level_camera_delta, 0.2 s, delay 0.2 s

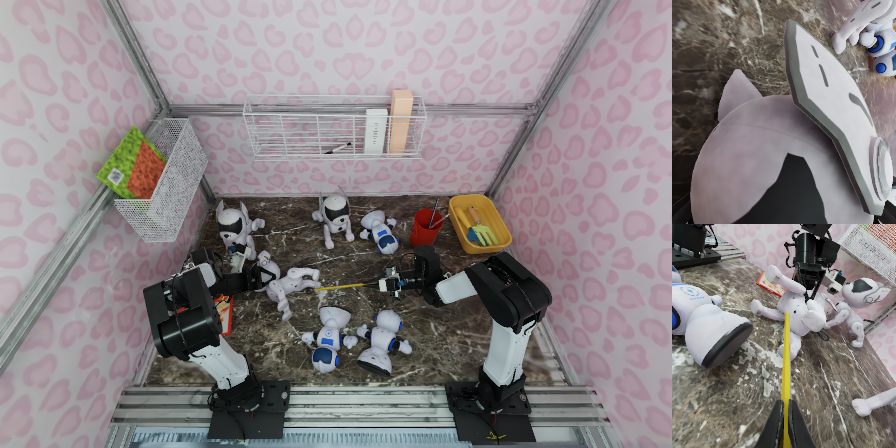R 85 794 395, -98 19 -1, -10 -49 86, 6. L -245 830 429, 64 65 42, 75 -65 -13, 91. Camera 884, -1 79 62, 100 1 0

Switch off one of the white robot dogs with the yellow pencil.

R551483492494497498494 L504475493496500498459
